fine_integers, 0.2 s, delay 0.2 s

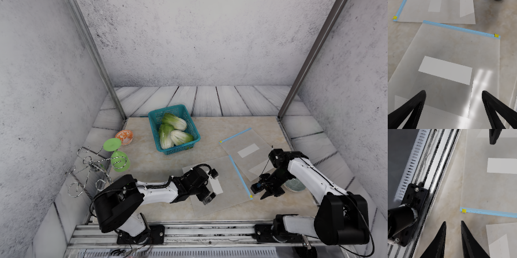R 140 -237 105, -23 37 -90, 92 37 -8, 28. L 199 -3 57, 35 -58 -74, -85 -52 1, 96. Camera -134 73 878, 66 -1 -75, -1 -100 0
14045,-23713,10537,-15411,-22407,-2527,2761,19882,-269,5750,22969,-12886,8891,9568

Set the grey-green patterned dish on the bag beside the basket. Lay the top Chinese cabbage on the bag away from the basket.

17031,-26259,13079,-18859,-21934,-3966,4216,21390,2006,10891,22820,-13413,8987,9569
